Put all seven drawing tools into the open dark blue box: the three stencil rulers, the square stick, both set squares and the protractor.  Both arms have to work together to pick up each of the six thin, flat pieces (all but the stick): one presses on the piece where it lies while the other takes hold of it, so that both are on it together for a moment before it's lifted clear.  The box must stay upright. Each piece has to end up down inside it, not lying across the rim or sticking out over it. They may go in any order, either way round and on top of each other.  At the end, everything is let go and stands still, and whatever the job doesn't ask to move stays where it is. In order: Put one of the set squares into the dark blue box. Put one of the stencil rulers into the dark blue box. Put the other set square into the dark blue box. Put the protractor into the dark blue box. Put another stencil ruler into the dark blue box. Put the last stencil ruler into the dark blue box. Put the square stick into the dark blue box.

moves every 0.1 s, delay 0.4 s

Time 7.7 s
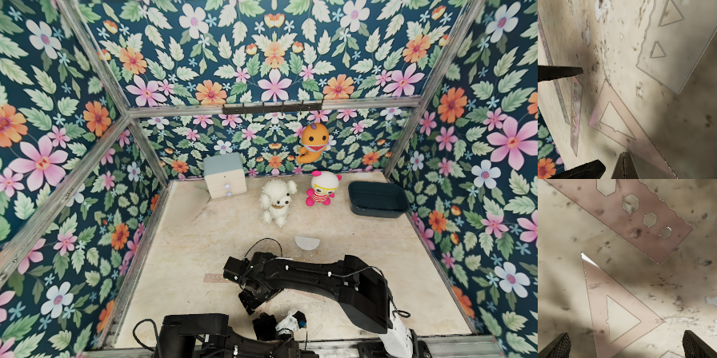C546 R491701302499600500581501558084 L491702292476566571527575440000

R506513496 L505505498499501497500
R507511496 L505505498499501497500
R506509496 L505504498498501497500
R505506496 L505504498498501497500
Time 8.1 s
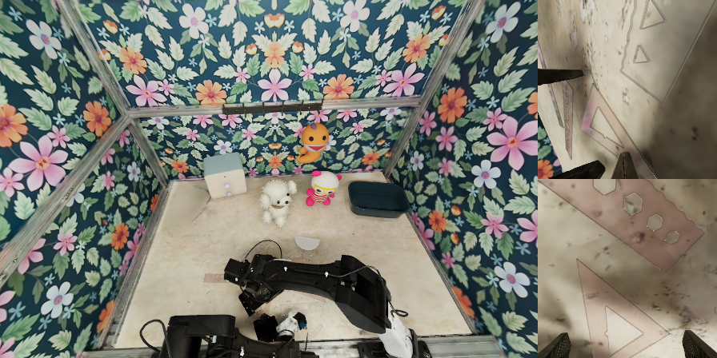C546 R490703302499600500581501558084 L491705292476566571526575440000

R505505496 L505504497498501497500
R506505496 L505504496498501497500
R506505496 L505504497498501496500
R505505497 L505504497498500496500
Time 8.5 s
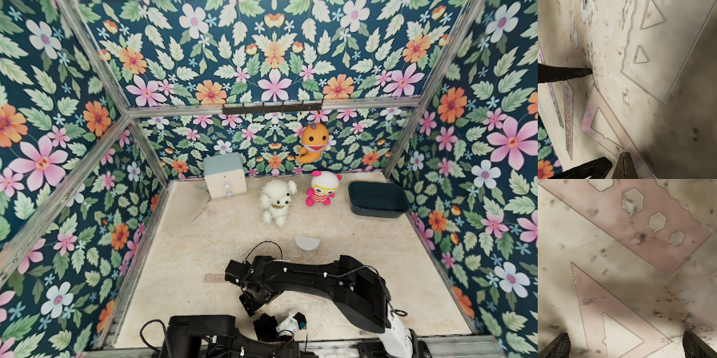C546 R490705302498600500581501558084 L491705292476565572526575440000

R505504497 L505504497498500496500
R505504497 L505504496497500496500
R505504497 L505504496497500496500
R505504497500500498500 L505504497497500496500
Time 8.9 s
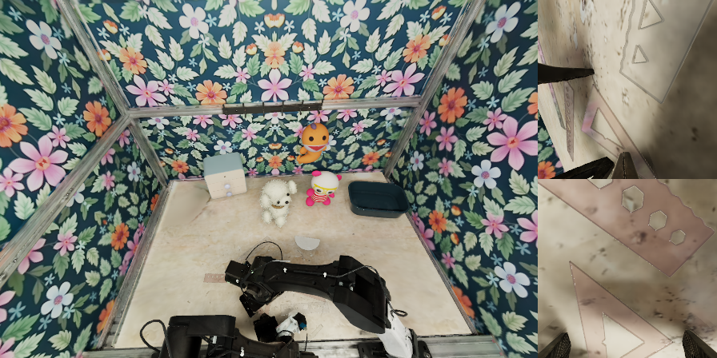C546 R491705302499600500581501558084 L491705292477565572525576440000

R505504497501500497500 L505504497497499496500
R505504497500500497460 L505504496497499496500
R505504497500500497460 L505504496497499496500
R505504497499500498460 L505504496497499496500
R504504498499500498460 L505504496497499496500
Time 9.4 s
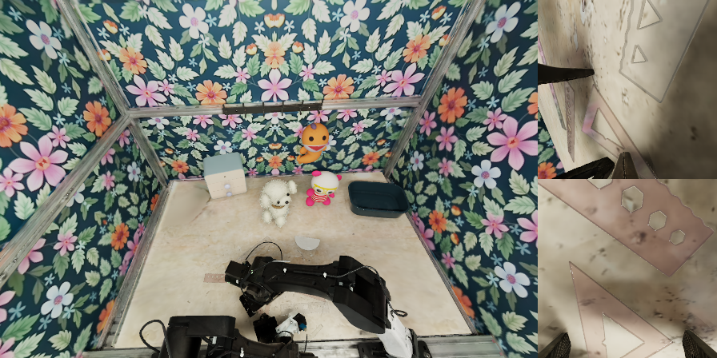C546 R491705302499600501581500558084 L491705292477565573525576440000

R504504497499500498460 L505504496497499496500
R504504498499500498460 L505504496497499497500
R504504498 L504503497497499497500
R504504497 L504503497498499497500
